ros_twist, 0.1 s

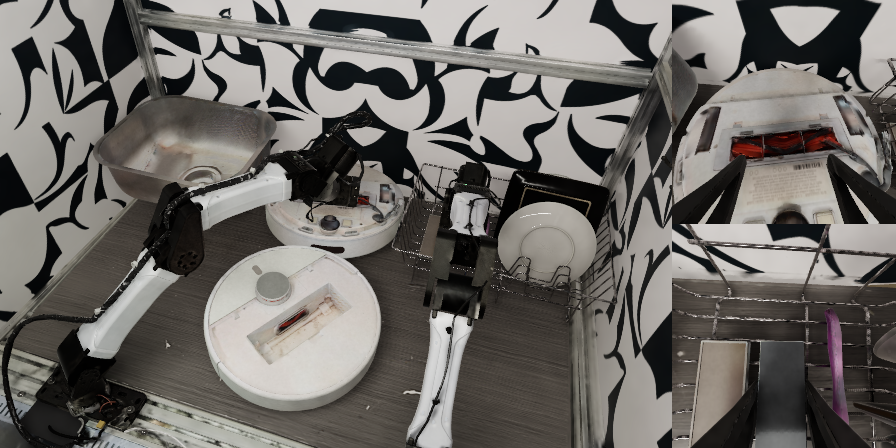R 618 -289 48, 53 -2 -85, 3 -100 4, 44. L 563 15 143, 75 9 -66, 11 -99 -1, 82. Camera -285 -271 892, 68 23 -69, 31 -95 0

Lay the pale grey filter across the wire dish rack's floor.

right_twist: {linear: {x: -0.004, y: 0.001, z: 0.000}, angular: {x: 0.00, y: 0.00, z: 0.00}}
right_gripper: {position: 0.033}
left_twist: {linear: {x: 0.000, y: 0.000, z: 0.000}, angular: {x: 0.00, y: 0.00, z: 0.00}}
left_gripper: {position: 0.083}
